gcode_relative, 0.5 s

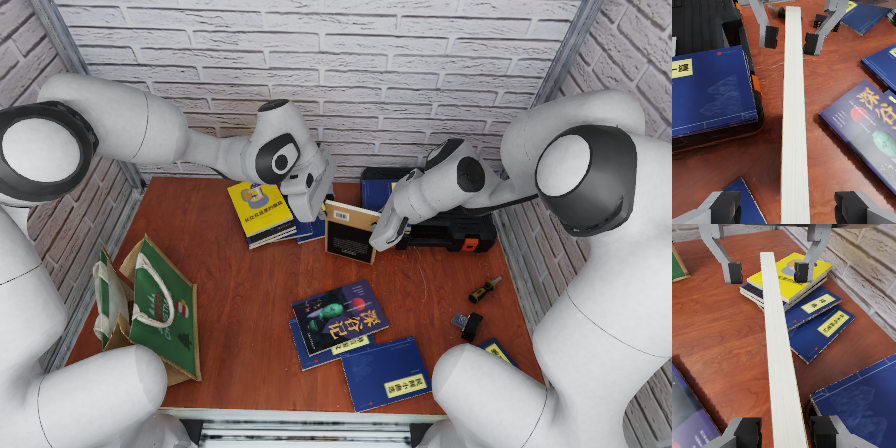R 472 -156 186, 27 50 -82, 92 -40 6, 26. L 513 -29 192, -14 -39 -91, -96 27 3, 52. Camera -115 -40 891, 63 -1 -78, 1 -100 3

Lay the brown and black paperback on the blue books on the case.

T1 G91 G1 X-0.5 Y-0.8 Z-0.7 A-0.2 B-0.1 C0.3 S25.8
T2 G91 G1 X-4.0 Y-12.9 Z-0.1 A0.0 B0.2 C0.2 S54.4
